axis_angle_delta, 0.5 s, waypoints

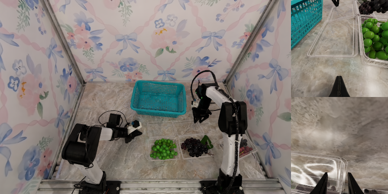R 370 -260 37, -30 9 -95, 12 -98 -13, 32. L 283 112 40, 16 -86 -48, -98 -19 1, 0. Camera -122 78 888, 63 0 -78, 0 -100 0

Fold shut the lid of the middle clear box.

right position: 0.0 -0.8 -0.6; rotation: -0.59 0.37 0.71 0.8; gripper: 3.4
left position: 0.0 0.0 0.0
